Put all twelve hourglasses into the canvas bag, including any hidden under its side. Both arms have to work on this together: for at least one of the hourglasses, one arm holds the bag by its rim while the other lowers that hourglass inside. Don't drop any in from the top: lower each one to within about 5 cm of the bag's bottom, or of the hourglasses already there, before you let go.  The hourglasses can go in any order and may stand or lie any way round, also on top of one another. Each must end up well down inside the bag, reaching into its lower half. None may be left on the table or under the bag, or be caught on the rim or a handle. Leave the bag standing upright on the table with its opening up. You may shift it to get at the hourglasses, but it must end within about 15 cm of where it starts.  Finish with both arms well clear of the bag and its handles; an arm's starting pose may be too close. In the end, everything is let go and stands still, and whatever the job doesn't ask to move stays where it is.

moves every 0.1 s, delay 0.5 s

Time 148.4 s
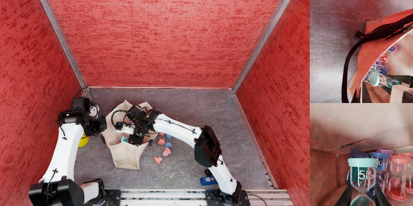C551 R471695342454589493512514598035 L442672352525588541592465519002

R501518502503501496500
R500517502503500496500
R500515501502500496500
R501512501501500497500
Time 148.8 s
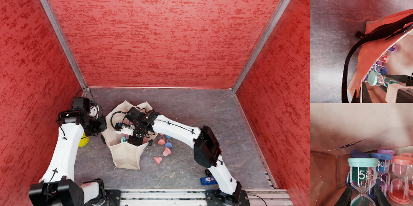C551 R471697342455589493513514598035 L442672352525588541592465519002

R502507501
R502505499
R502504498
R502504498
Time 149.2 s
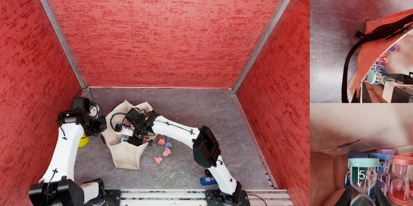C551 R471699342456590495514512598035 L442672352525588541592465519002

R502504498
R502504498
R502503498
R502503498
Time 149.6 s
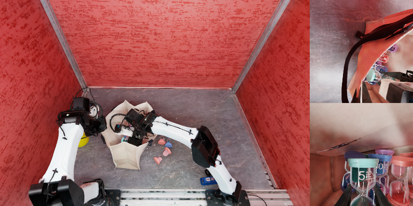C551 R470700343457590496514511598035 L442672352525588541592465519002

R502501498
R501500498
R501500498
R501500498
R501500498
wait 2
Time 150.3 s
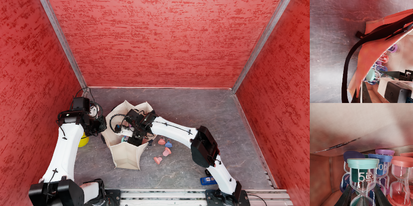C551 R470701343457590496514511598035 L442672352525588541592465519002

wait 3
R496496503
R496495506502501503500
R497494506502501503500
R497494506502501503500
R497495506502501503500
R497495504502500503500
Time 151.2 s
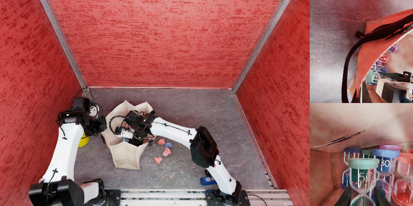C551 R472703341461592494514513598035 L442672352525588541592465519002

R498495503
R499495502
R500495501
R500495501
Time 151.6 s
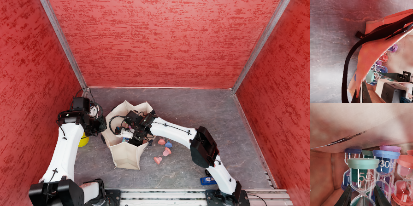C551 R471703341460591494514512598035 L442672352525588541592465519002

R500494501501500501514
R501494501501500500514
R503489504501500500509
R505485506501499500500
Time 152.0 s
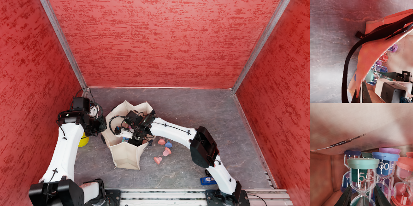C551 R470703341459591495513512598035 L442672352525588541592465519002

R508471511503497501500
R510457516504495502500
R515442518506492503500
R521434518507490504500
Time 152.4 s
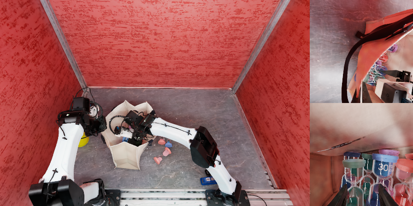C551 R470702342458590495513511599048 L442672352525588541592465519002

R531434510507487503500
R537435503507486502500
R543440494507484501500
R546443489507482500500
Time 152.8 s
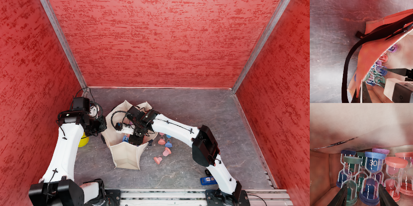C551 R472696346457590497511508599048 L442672352525588541592465519002

R547456483505482499500
R544466481504482499500
R539478480503484498500
R539491478502483497507
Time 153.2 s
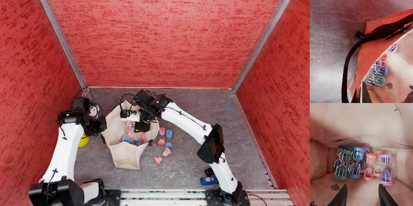C551 R480675354452588503501497600048 L442672352525588541592465519002

R540501477501482496507
R536505479500484497500
R533511480501483497500
R530518480501482498500
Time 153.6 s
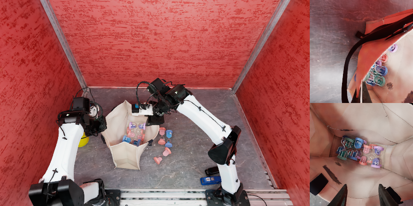C551 R494659353451587505487487598048 L442672352525588541592465519002

R525520482501483498500
R519526486501484499500
R514530489502485499500
R511530489501486499500
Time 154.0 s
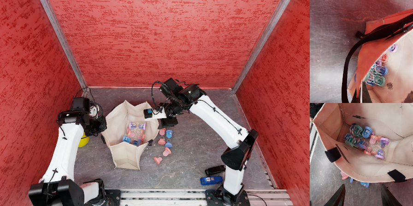C551 R507658348454589501473485595054 L442672352525588541592465519002

R508532491501487500500
R506534493501487500500
R505533493501489500500
R502535494500490500500
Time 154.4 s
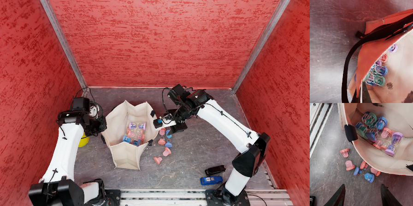C551 R516666343458591496459485590054 L442672352525588541592465519002

R500536494501490500500
R499533495500491500500
R497535495500492500500
R495535496500493500500
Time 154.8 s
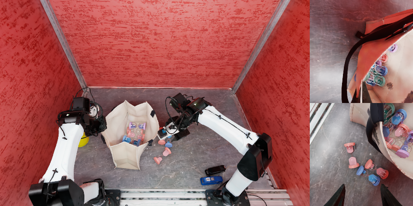C551 R521678340461592493447485584054 L442672352525588541592465519002

R495537495499494499500
R495530495498496499500
R493527496498497499500
R493525495497498498500
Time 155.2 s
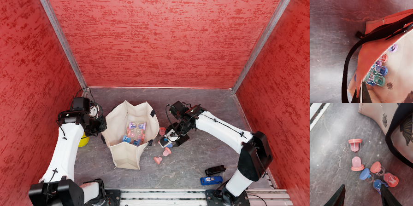C551 R522689339463593490440484578054 L442672352525588541592465519002

R493525494497498498500
R495524493496499497500
R497522493496500497500
R497520493495500496500
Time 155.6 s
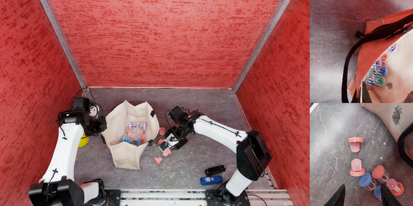C551 R522697339463592491437482575054 L442672352525588541592465519002

R498520493495500496500
R498521492495501496500
R499520492495501496500
R500517492495501496500
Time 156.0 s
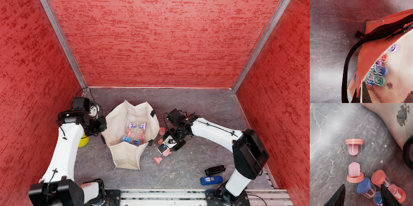C551 R519702338462592492435480574054 L442672352525588541592465519002

R501515493494501496500
R502513492494501496500
R503513492494501496500
R503513492494501496500
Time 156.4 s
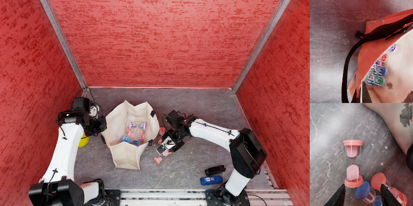C551 R518704338462592492435479573054 L442672352525588541592465519002

R503513492494501496500
R503511492495501496500
R502506493496501497500
R502502495497501498500
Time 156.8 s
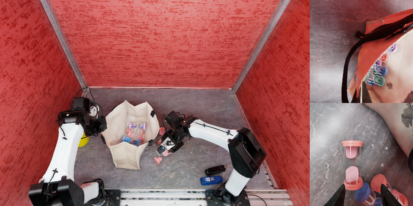C551 R518705339462592492435479573054 L442672352525588541592465519002

R502501497
hold
hold
hold
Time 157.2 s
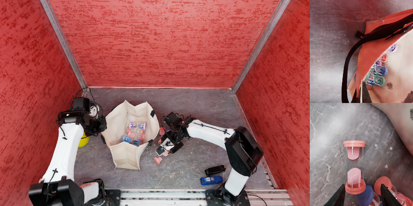C551 R518708338464593490435483574054 L442672352525588541592465519002

hold
R495513497500499500500
R490527494499498499500
R490528493
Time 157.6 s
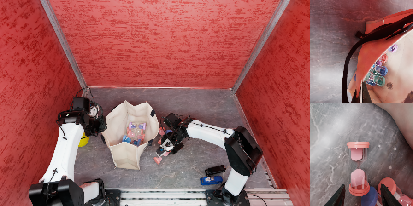C551 R519708336465593488435485575054 L442672352525588541592465519002

R490527496
R489521500
R489514503503501502495
R491511503503500501495
R493506504503500501492
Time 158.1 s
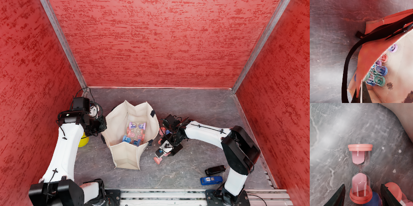C551 R518713334467593485434488574054 L442672352525588541592465519002

R495505504503500501492
R496504504503500501492
R497505503502500501492
R501493504502500500492
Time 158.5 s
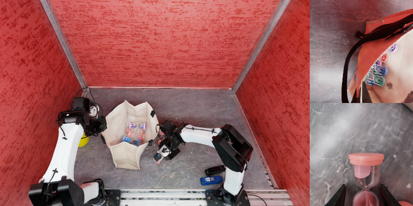C551 R516720332468593484433490574051 L442672352525588541592465519002

R504482505502500500492
R507467505502500500492
R509452506503500501495
R509433506505501504495
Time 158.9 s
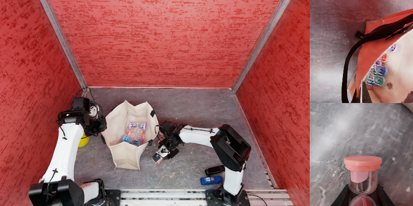C551 R514721333467593485433489574040 L442672352525588541592465519002

R511423505506501506506
R511428501505502505500
R511437498503502504500
R508459497
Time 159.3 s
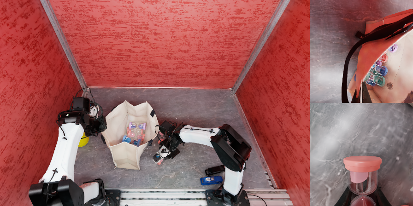C551 R516719332470594483433492574035 L442672352525588541592465519002

R505476498
R503486499
R500487502502500502500
R498487503503500503500
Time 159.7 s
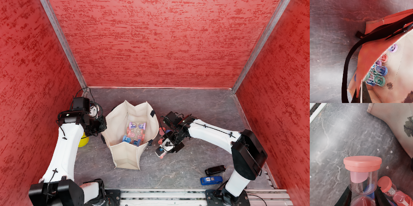C551 R518700333465593488436486575035 L442672352525588541592465519002

R497486504503500504500
R497487505504500504500
R498489504503500503500
R498493502502499502500
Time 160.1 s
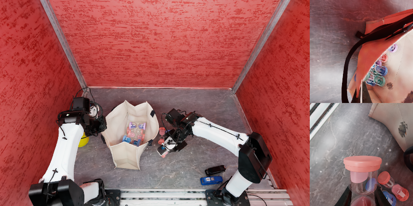C551 R520695332467593487436488576035 L442672352525588541592465519002

R498497501
R500501500
hold
hold
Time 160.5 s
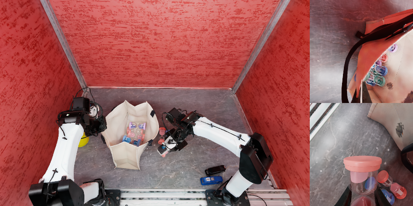C551 R520693332465593488436486576035 L442672352525588541592465519002

hold
hold
hold
R500487499500502502500
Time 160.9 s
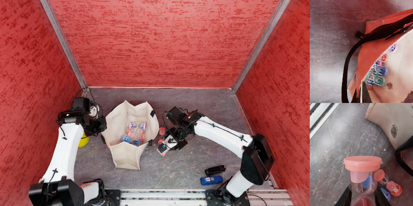C551 R520691333464593489437484576035 L442672352525588541592465519002

R500473498501505503500
R499449497502508506500
R498431497503511508500
R493424500503515508500
R490427501501517507500
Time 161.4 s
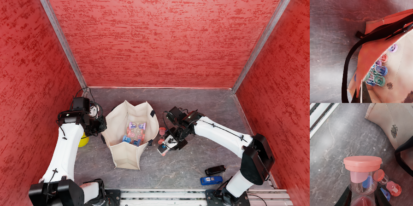C551 R520691333464593489436484575035 L442672352525588541592465519002

R478443508498520505500
R468457514496521503500
R461484520495521500500
R461504525494521497500
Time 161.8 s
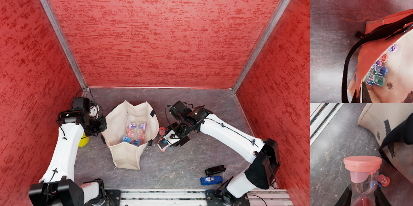C551 R519675334457590496442476578035 L442672352525588541592465519002

R467513523495519496500
R466516524497518496500
R465517524499517497500
R466519523499516498500
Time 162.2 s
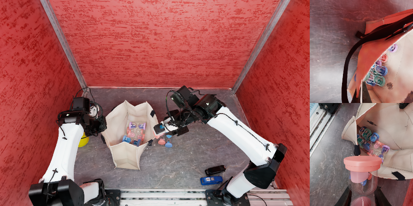C551 R510652337448585506458468585035 L442672352525588541592465519002

R467526524499515498500
R468530525499515498500
R468529524500514498500
R468532522500514498500
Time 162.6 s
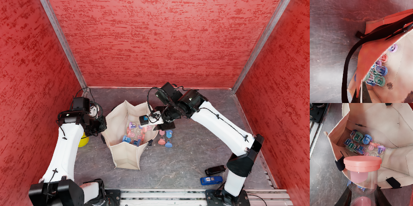C551 R499654343451587508471475592035 L442672352525588541592465519002

R470535520500514499500
R473535519501513499500
R474538518501513499500
R475543517501512498500
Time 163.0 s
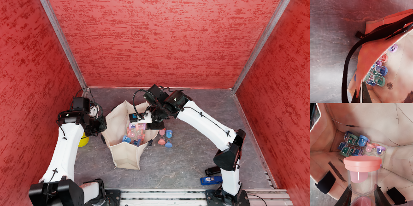C551 R491662347456589510481480596035 L442672352525588541592465519002

R476543515501512498500
R478547513500512497500
R480547511500511497500
R483546510501511497500
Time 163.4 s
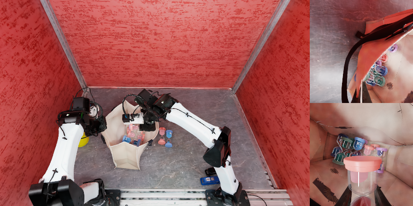C551 R484672351460591512490483598035 L442672352525588541592465519002

R487538509502509498500
R488533508502508498500
R489528508502507499500
R489528507502506499500
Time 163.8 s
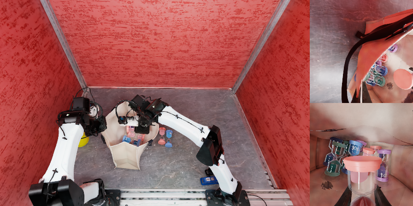C551 R479683354464592513499486599035 L442672352525588541592465519002

R490527506502506499500
R491526505502505498500
R492525504502505498500
R493525504502504498500
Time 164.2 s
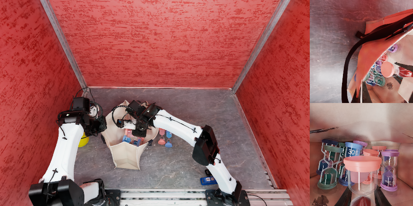C551 R477692354467593513505487599035 L442672352525588541592465519002

R493523504502504498500
R493524504502504498500
R494522504502504498500
R495519504503503498500
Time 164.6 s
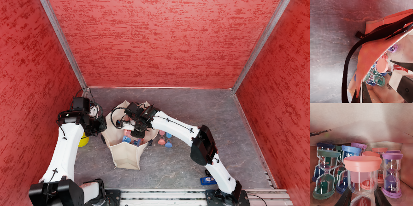C551 R475696355467593514508488599035 L442672352525588541592465519002

R496516504503503498500
R496515503503502498500
R496515503503502498500
R496515503502502498500
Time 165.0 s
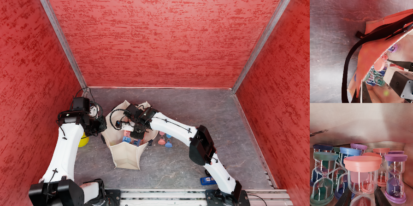C551 R474699355468594514510488599035 L442672352525588541592465519002

R497514502502502498500
R499511502
R500504502
hold
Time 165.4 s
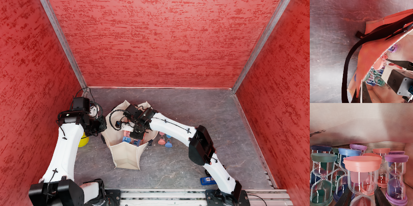C551 R474699355468594515511488599035 L442672352525588541592465519002

hold
R500501498
R500500498
R500500498
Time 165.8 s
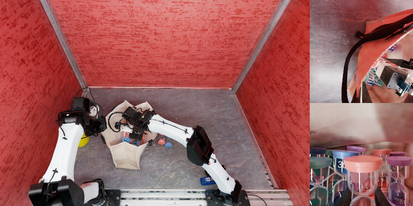C551 R473703356470594518512485598035 L442672352525588541592465519002

R500500498
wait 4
R500500498499499500514
R501499498499499500514
R503493498499501501509
R505487499499504502500
R509472499499508504500
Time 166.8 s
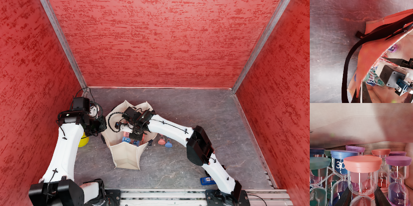C551 R473703357470594518513485598035 L442672352525588541592465519002

R514456498500512507500
R522434498501517511500
R525415499502521515500
R518426504504518514500
